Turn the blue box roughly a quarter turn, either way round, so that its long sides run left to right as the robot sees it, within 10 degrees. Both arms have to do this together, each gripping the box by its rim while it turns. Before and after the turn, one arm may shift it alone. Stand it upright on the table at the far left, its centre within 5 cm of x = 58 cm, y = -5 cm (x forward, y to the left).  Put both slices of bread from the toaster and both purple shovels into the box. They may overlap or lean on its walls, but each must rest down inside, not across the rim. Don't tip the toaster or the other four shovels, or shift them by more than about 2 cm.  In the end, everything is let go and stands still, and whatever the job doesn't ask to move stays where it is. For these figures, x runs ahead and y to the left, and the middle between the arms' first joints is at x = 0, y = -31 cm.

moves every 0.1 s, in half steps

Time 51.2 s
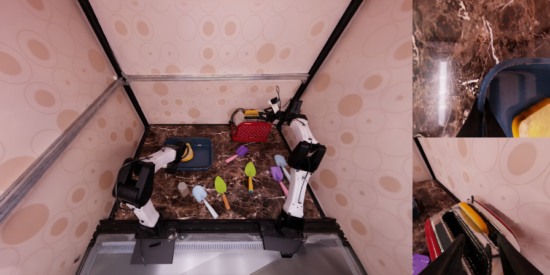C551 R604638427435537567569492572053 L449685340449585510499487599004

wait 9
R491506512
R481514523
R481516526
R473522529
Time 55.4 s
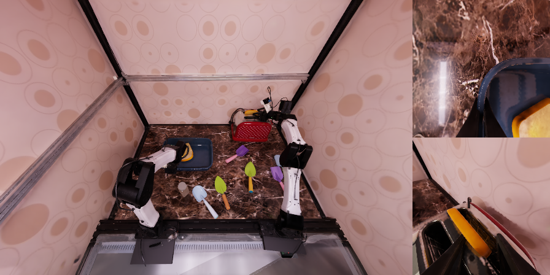C551 R597644435436537567570493571048 L449685340449585510499487599004

R501498502502502499492
R501498502502502499492
R502498503502502499492
R502498503501502497492
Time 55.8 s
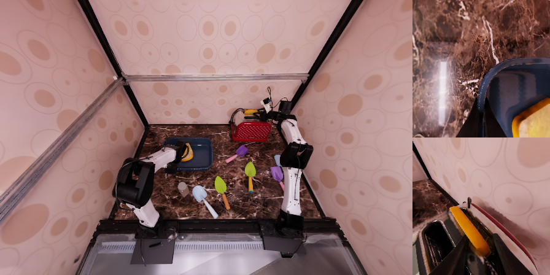C551 R597644435436537568571493570037 L449685340449585510499487599004

R501498502501502497492
R500496500500500500492
R497498499500498500492
R497496499499498503492
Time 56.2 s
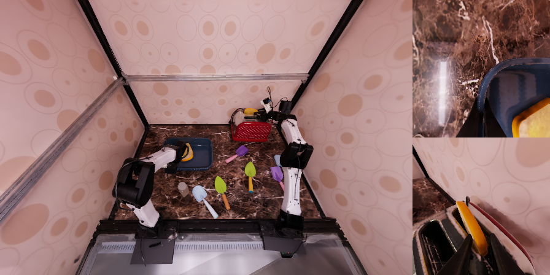C551 R598644435438538569571491569027 L449685340449585510499487599004

R496496498499498503492
R496496498499498503492
R494496499499498503492
R494496499499498503492
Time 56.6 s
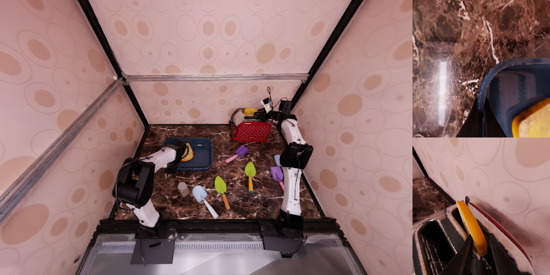C551 R598644435438538569571490569024 L449685340449585510499487599004

R494496499499498503495
R494496499500498504506
R496498498
R494498499
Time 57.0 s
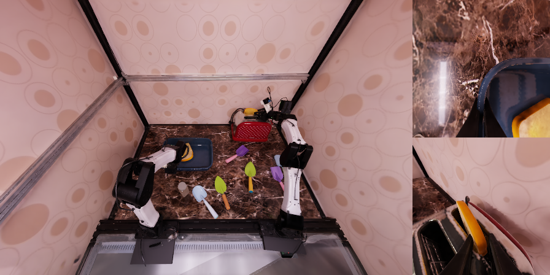C551 R598644435438538569571491570024 L449685340449585510499487599004

R494488499505492509500
R494478499510488513500
R498466497517482520500
R502454496525476525500
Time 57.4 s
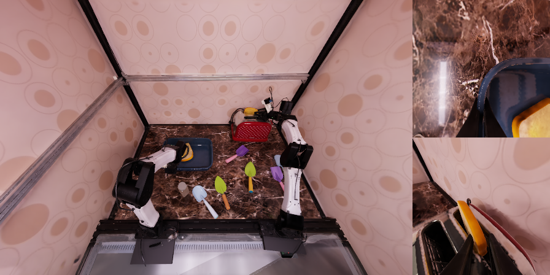C551 R598643435433533567569494572023 L449685340449585510499487599004

R510450496529476524500
R517446497531478523500
R522448498532480520500
R525452499530484519500
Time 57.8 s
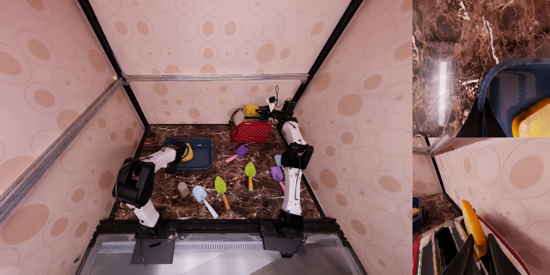C551 R598637435423516561562496579022 L449685340449585510499487599004

R531458500526490515500
R531456500523494511506
R528456504521500508500
R528458506519504507500
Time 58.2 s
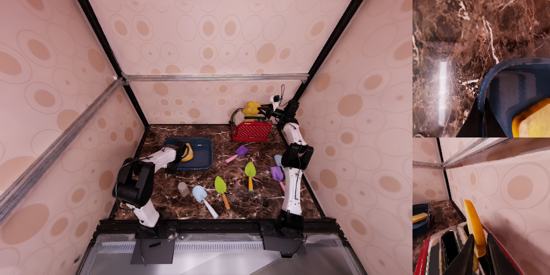C551 R600632434418506557557495582020 L449685340449585510499487599004

R526468508517506504500
R525478510514508500506
R525488510512510497500
R527500514510512496500
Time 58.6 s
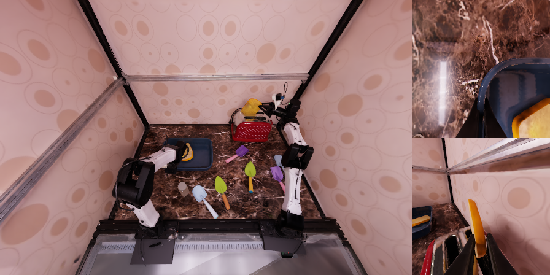C551 R599627433416502555555493583017 L449685340449585510499487599004

R528508515507512496506
R528510515505512497500
R527510516505512497500
R524512516503512498506
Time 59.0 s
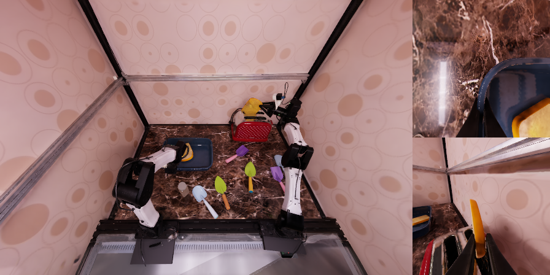C551 R600626433417501555555492583016 L449685340449585510499487599004

R520512513502512499500
R520512513502510499500
R517512513500510500500
R517512513499510498500
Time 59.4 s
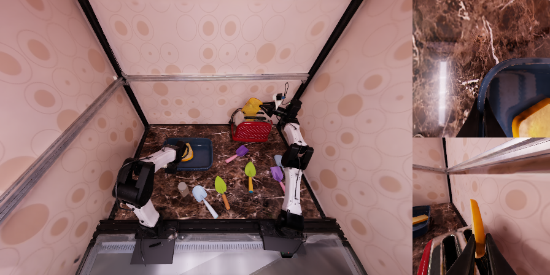C551 R600626433417500556555490583015 L449685340449585510499487599004

R516512511499510498500
R514512510497508499500
R514512510497508499500
R512512509498506501500
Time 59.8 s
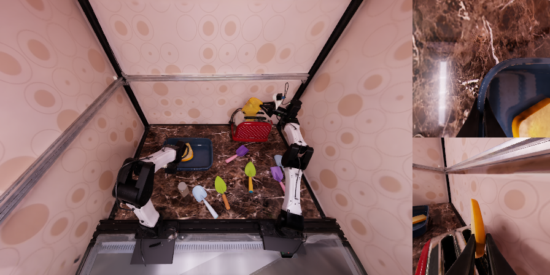C551 R601626433418501557556490582015 L449685340449585510499487599004

R511512507498506501500
R511512507498506501500
R510510508498506501500
R509510506496506500500
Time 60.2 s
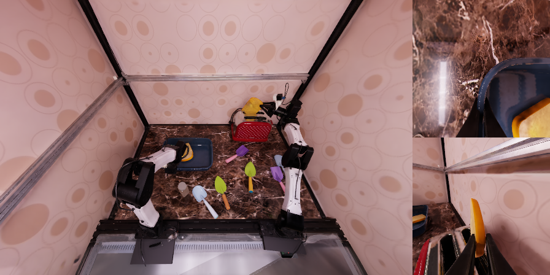C551 R601627433418500557557489582015 L449685340449585510499487599004

R507508507496504500500
R506508506
R506508506
R505508504
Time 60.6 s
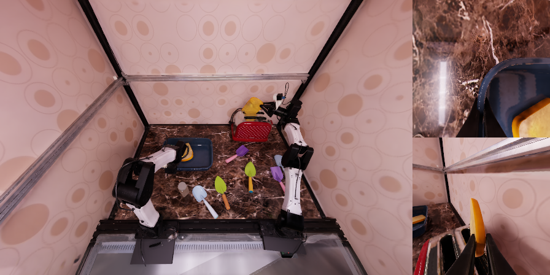C551 R602627434418501558557491581015 L449685340449585510499487599004

R504508502
R504508502
R504508502
R502508503
R502508503
R502506503
R502506503
R502506503
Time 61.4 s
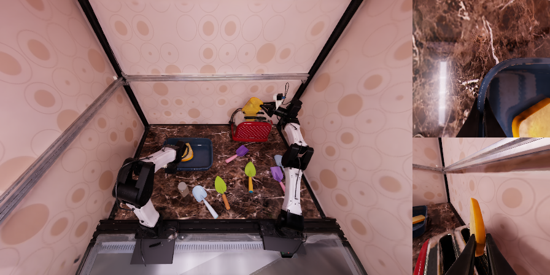C551 R602627434419501558558491581015 L449685340449585510499487599004

R502506503
R501506502
R501506502
R501506502
R501506502
R501506502
R501506502
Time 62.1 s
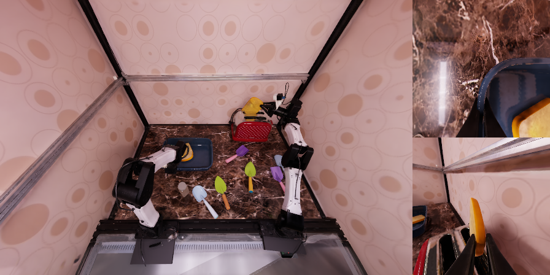C551 R602627434419501558558491581016 L449685340449585510499487599004

R501506502500502500490
R501506502
R501504502
R501506502
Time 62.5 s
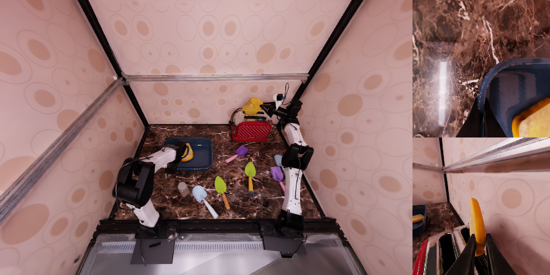C551 R602627434419501558558489581015 L449685340449585510499487599004

R501506502
R500488500499504503490
R502472499499506503490
R503446498502510503490
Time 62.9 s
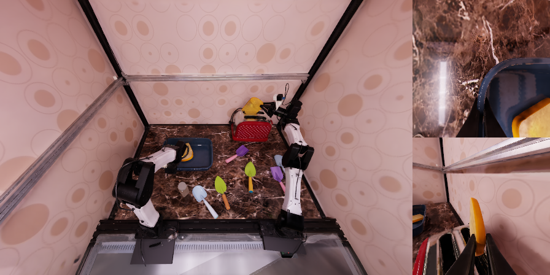C551 R602627434419500558558489581015 L449685340449585510499487599004

R503422498506512506490
R502394492512516500490
R500366486517520494490
R482358459527512486490
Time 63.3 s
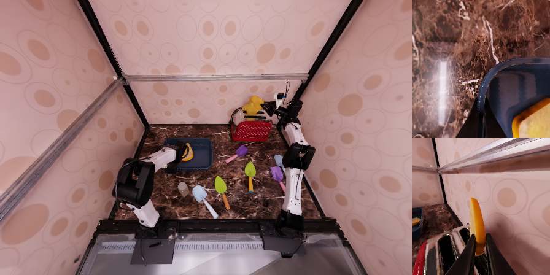C551 R604626435423502564563492577015 L449685340449585510499487599004

R477366455528506485490
R455368431537494480490
R443378427537484480489
R426396426528470488490
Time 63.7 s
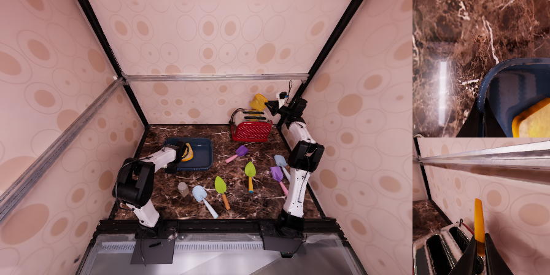C551 R609623433434505575573482566010 L449685340449585510499487599004

R415380431528462492490
R412380434524460497491
R411382433521458499491
R411382433521458499491
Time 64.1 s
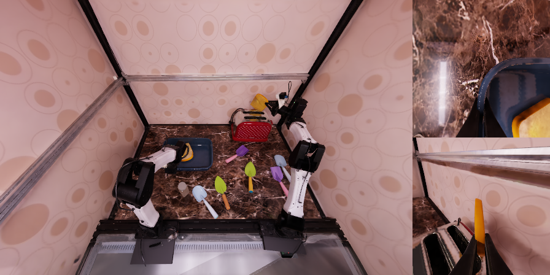C551 R609622433435505576573478565010 L449685340449585510499487599004

R410382431519458500491
R419386435519460500491
R407400414522456494491
R405430399520452487491
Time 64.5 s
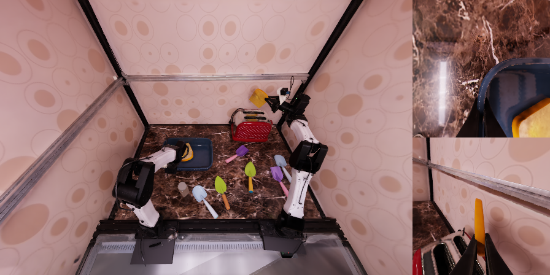C551 R602609427429500571568472568010 L449685340449585510499487599004

R415468397517456482491
R420496406518458480491
R420518413519458477491
R418526417517458478491
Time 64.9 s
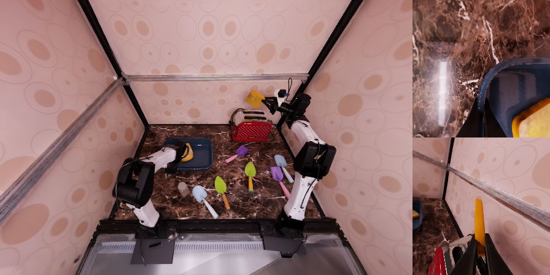C551 R591606416421501562557461573010 L449685340449585510499487599004

R411528421519458477491
R409528422520458476491
R408530423521458477491
R407538426518460480491
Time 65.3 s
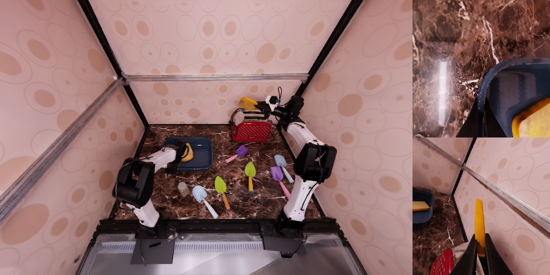C551 R578609408415504552542447573010 L449685340449585510499487599004

R408546432516460481491
R409550436514460482491
R434540447510466486491
R435542444509466488491
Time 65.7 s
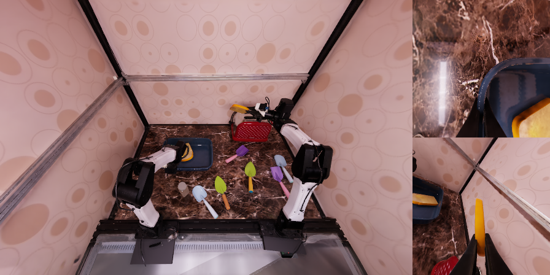C551 R566614403411509544529437572010 L449685340449585510499487599004

R431540442510466486491
R419542437512464485491
R430534444508466490491
R433538445508468490491
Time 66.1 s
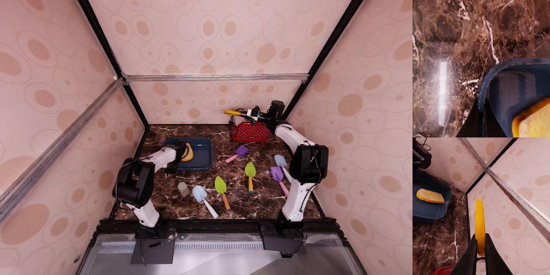C551 R555619398408513537517430569010 L449685340449585510499487599004

R436542446508470490491
R424548441509468488491
R437538447506470491491
R436536446506470491491
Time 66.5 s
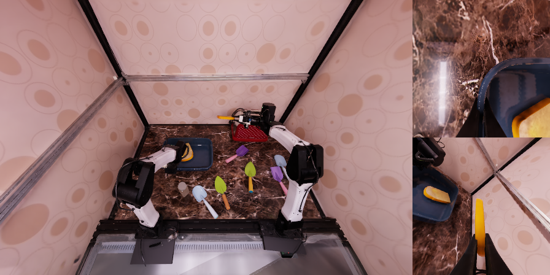C551 R545624393406518530507424565010 L449685340449585510499487599004

R437540447508470490491
R427548444507468489491
R438544449504470491491
R438548449504470491491
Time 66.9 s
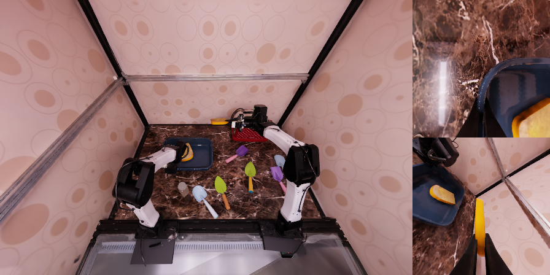C551 R534627388406523524496419559010 L449685340449585510499487599004

R438550454504470491491
R427556451505468490491
R438550456502470492491
R436558457500470493491
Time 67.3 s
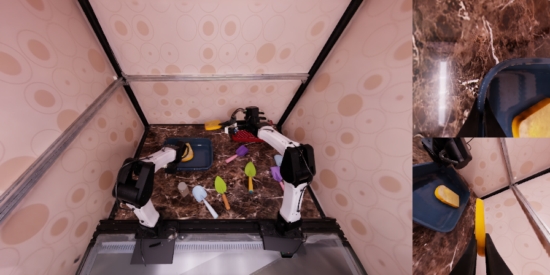C551 R525631383406528519485415551010 L449685340449585510499487599004

R437562459501472490491
R426568456503470489490
R439558458499472491490
R439558458499472491490
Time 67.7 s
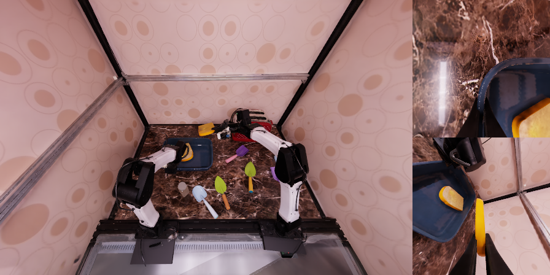C551 R514637379407534514475413543011 L449685340449585510499487599004

R439560458499472491490
R428564455501470490490
R440560457497472492490
R440566457495472491490
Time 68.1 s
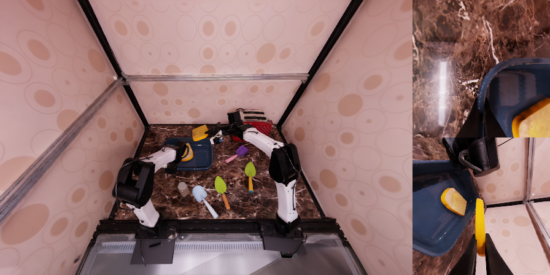C551 R504642375409539509466413535011 L449685340449585510499487599004

R440568460495474491490
R430572459496474490490
R421582452495474491490
R421586452493476493490
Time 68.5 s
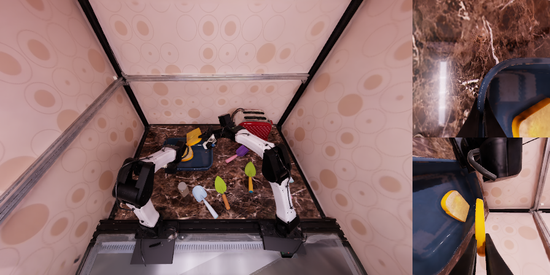C551 R494649371411545506459413528011 L449685340449585510499487599004

R429584457492478495490
R432584467493480497490
R434580470493482500490
R438576472491484501490
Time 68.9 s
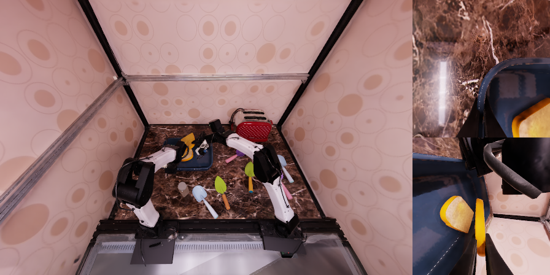C551 R483659369413548504454415525011 L449685340449585510499487599004

R454560472489484502490
R461554475488486503490
R466548476487488506490
R467548478487488506490
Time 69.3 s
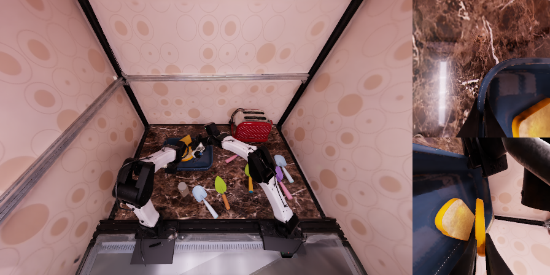C551 R478663368413549504453414522011 L449685340449585510499487599004

R470552474484486505490
R471550473483486503490
R476546473483486503490
R478542472483486503490
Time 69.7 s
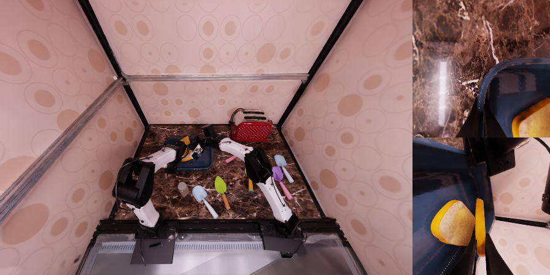C551 R475667368413549504453414522011 L449685340449585510499487599004

R479540470483486503490
R479542470483486503490
R482544471483486503490
R485540472483486503490
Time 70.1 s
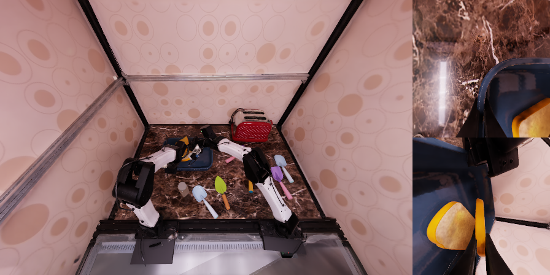C551 R473668368413549505454414522011 L449685340449585510499487599004

R489536471483486503490
R490532473483486503490
R492532472483486503490
R491532470483486503490
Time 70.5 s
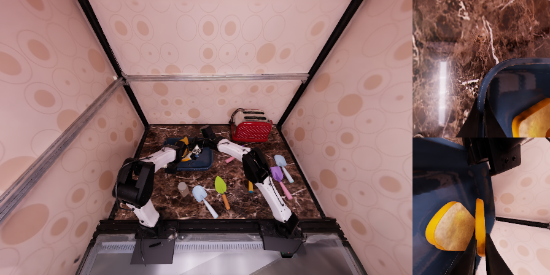C551 R472669368413549504454414523011 L449685340449585510499487599004

R493530469483486503490
R494518471486486504490
R495500477491488505490
R497494480493490504490
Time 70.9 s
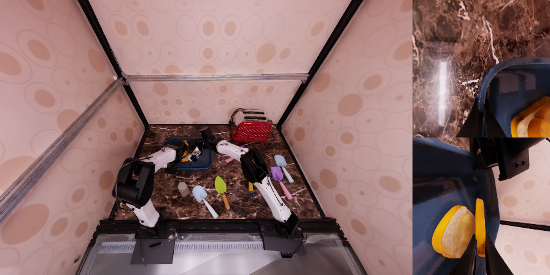C551 R472672366412548499454415525011 L449685340449585510499487599004

R499498487494494501490
R500500493
R501502497
R502504499
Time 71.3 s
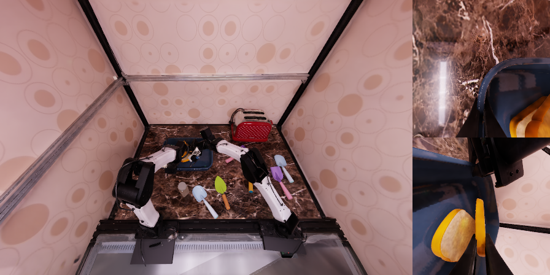C551 R471672364412547495454415526011 L449685340449585510499487599004

R503504501
R502504503
R501504502
R501504502
R501504502
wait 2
R501502502
R501502502502500499540
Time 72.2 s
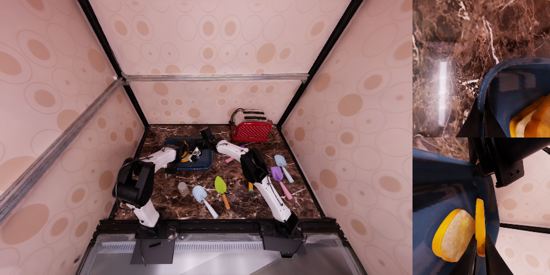C551 R471672364412547495453415526016 L449685340449585510499487599004

R501502502502500499540
R501502502502500499529
hold
hold
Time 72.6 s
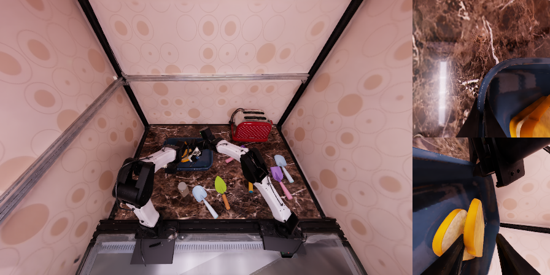C551 R472672364412547496453416526050 L449685340449585510499487599004

hold
hold
R528488504
R554474504
R552472503
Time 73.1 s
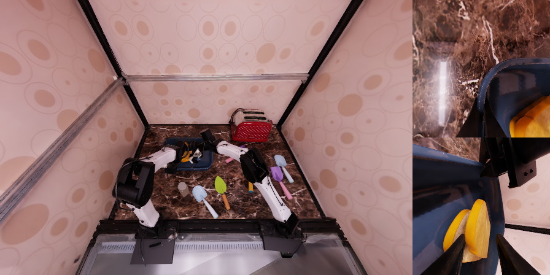C551 R474677363414551494450418528050 L449685340449585510499487599004

R577424511500506507500
R597378520501512513500
R577378514504510514500
R572368521499520517500
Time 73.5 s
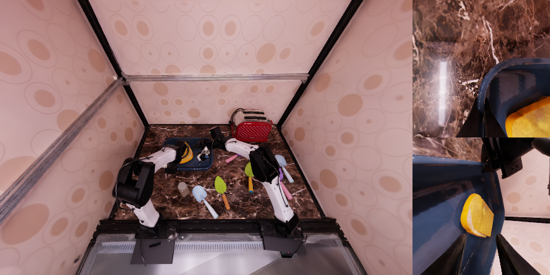C551 R488669366414550499452419533050 L449685340449585510499487599004

R571378515491528515500
R583390505477538512500
R588378513478544514500
R594376519478550514500
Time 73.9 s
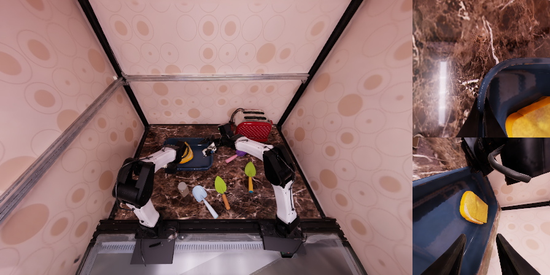C551 R499658366413549508461422549050 L449685340449585510499487599004

R599384519478552514500
R596406507477550512500
R593422494477548512500
R570442495483538511500
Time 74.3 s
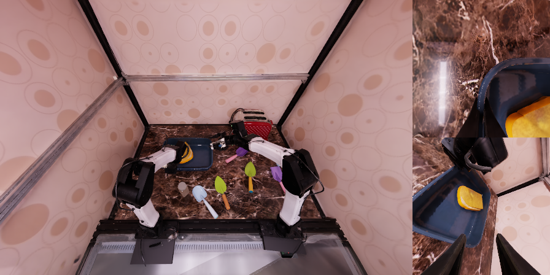C551 R513647366415548522476428565050 L449685340449585510499487599004

R571450489485538509500
R575454484485540509500
R569460483486536508500
R572458479489536509500
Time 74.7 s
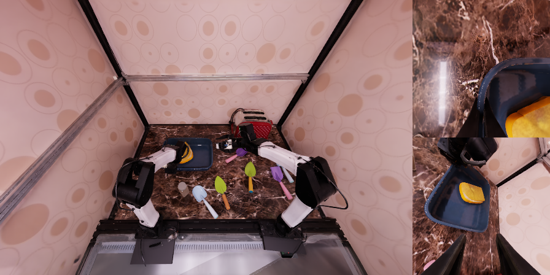C551 R522646363419550531488435575050 L449685340449585510499487599004

R574464475489538509500
R572476472489536509500
R575476470489538509500
R576478467487538510500
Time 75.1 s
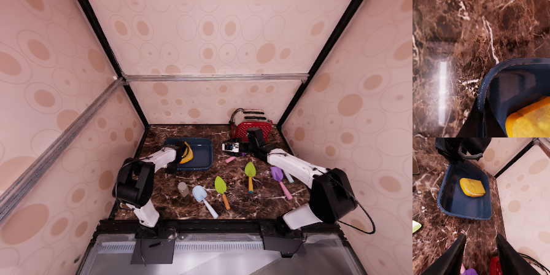C551 R533646357424553539501442582050 L449685340449585510499487599004

R573480469489536509500
R576480467489538509500
R577488461486538508500
R573494462484536508500
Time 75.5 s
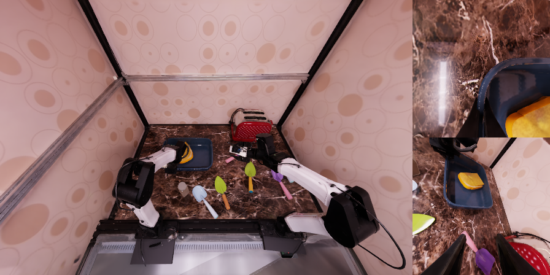C551 R543646351430554547516448584050 L449685340449585510499487599004

R576496460484538508500
R578500459482538509500
R574502456484536508500
R576502455483538506500
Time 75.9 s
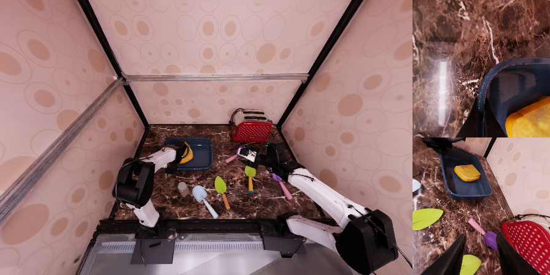C551 R554647345437557553531456584050 L449685340449585510499487599004

R577504453481538507500
R573508455481536507500
R577512453481536507500
R576516448478536506500
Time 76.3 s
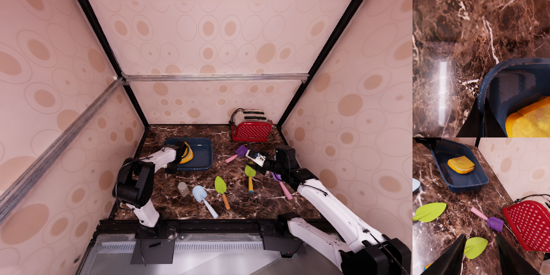C551 R566647338446560558546463581050 L449685340449585510499487599004

R571516451480534505500
R571516447480534505500
R571518444478536506500
R568520446478534506500
